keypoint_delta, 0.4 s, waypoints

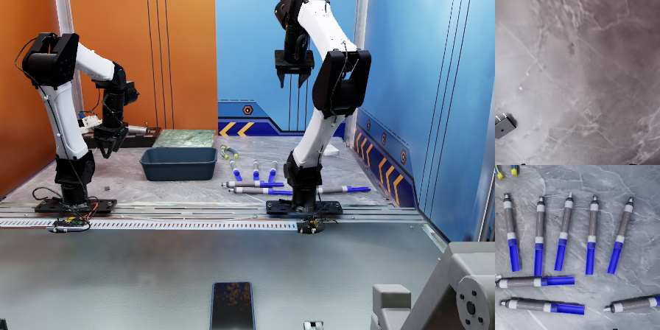R 122 167 1136, -1 85 53, 100 1 1, 43. L -432 392 1210, -18 98 7, 17 -4 99, 54. Camera 491, 0 34 94, 100 0 0

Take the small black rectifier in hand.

R501499497510502498501501495 L475511457534508488580501478
